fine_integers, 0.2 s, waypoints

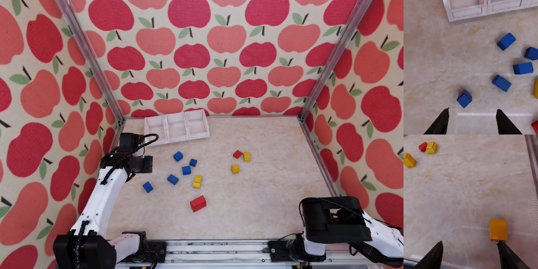R 98 -410 111, 73 19 -66, 11 -98 -16, 66. L 294 301 186, 49 -1 -87, -1 -100 0, 56. Camera -126 43 883, 64 2 -77, 0 -100 -2
9766,-41005,11149,-26985,-574,-11952,6579,29418,30072,18550,30373,-144,7891,5566

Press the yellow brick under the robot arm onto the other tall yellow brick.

10137,-44044,7853,-27912,-290,-13085,6638,29419,30065,18547,30368,-150,7905,5596
